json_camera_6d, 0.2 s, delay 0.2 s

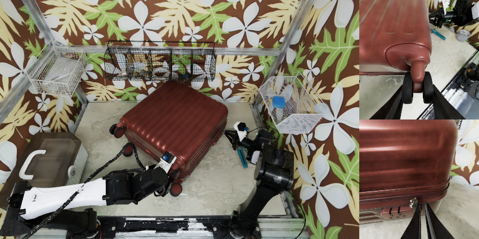R 245 69 944, -72 -44 54, 69 -57 45, 7. L -40 216 710, 49 -2 87, 78 46 -43, 46. Camera 899, 1 -62 -79
{"right": {"position": [0.245, 0.069, 0.944], "rotation": [-0.103, -0.696, -0.710, 0.688, -0.565, 0.455], "gripper": 0.007}, "left": {"position": [-0.040, 0.216, 0.710], "rotation": [0.392, -0.889, -0.237, 0.780, 0.458, -0.427], "gripper": 0.046}}

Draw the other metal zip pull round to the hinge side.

{"right": {"position": [0.232, 0.136, 0.893], "rotation": [-0.089, -0.698, -0.710, 0.637, -0.588, 0.498], "gripper": 0.002}, "left": {"position": [-0.111, 0.226, 0.707], "rotation": [0.632, -0.702, -0.328, 0.498, 0.692, -0.522], "gripper": 0.035}}
